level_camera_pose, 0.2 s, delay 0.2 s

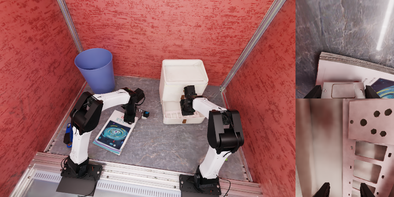R 263 753 513, 5 91 41, 12 40 -91, 39. L -92 779 448, -4 100 -1, -7 -1 -100, 56. Camera 821, 2 78 62, 100 -2 0
R566688378505591541512540409039 L477695362496600499493499400056

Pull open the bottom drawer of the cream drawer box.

R567689378507592538510538408040 L477695362496600499493499400015
